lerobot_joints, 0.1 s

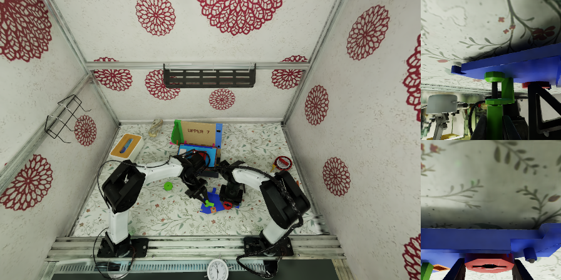R joints 32 96 53 -57 -13 47, 178 -148 30, -22 11 -97, -27 -96 -5, 42. L joints -45 115 76 -49 45 -89, 179 -40 68, -47 -52 -72, 69 -72 7, 14. Camera -130 -64 879, 64 0 -77, -1 -100 0
{"right_j1.pos": 32.2, "right_j2.pos": 95.5, "right_j3.pos": 53.2, "right_j4.pos": -57.2, "right_j5.pos": -13.3, "right_j6.pos": 47.2, "right_grip.pos": 45, "left_j1.pos": -44.9, "left_j2.pos": 114.7, "left_j3.pos": 76.4, "left_j4.pos": -49.1, "left_j5.pos": 45.0, "left_j6.pos": -89.4, "left_grip.pos": 15}

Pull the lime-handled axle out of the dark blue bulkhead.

{"right_j1.pos": 32.1, "right_j2.pos": 97.3, "right_j3.pos": 52.0, "right_j4.pos": -56.1, "right_j5.pos": -11.4, "right_j6.pos": 46.9, "right_grip.pos": 0, "left_j1.pos": -45.0, "left_j2.pos": 112.9, "left_j3.pos": 78.3, "left_j4.pos": -52.1, "left_j5.pos": 45.3, "left_j6.pos": -89.6, "left_grip.pos": 0}
